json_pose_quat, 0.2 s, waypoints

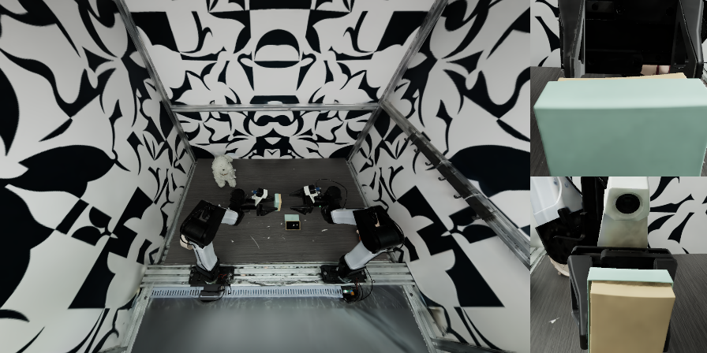R 279 -72 201, 0 100 0, 100 0 -1, 71. L 282 11 166, 2 -100 -2, -100 -2 5, 50. Camera -120 66 893, 62 -1 -78, -1 -100 1
{"right": {"position": [0.279, -0.072, 0.201], "rotation": [0.504, -0.502, -0.497, -0.496], "gripper": 0.071}, "left": {"position": [0.282, 0.011, 0.166], "rotation": [0.503, 0.521, -0.488, 0.487], "gripper": 0.050}}

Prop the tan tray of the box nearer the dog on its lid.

{"right": {"rotation": [0.504, -0.501, -0.498, -0.497]}, "left": {"position": [0.280, 0.013, 0.168], "rotation": [0.505, 0.502, -0.499, 0.494], "gripper": 0.049}}
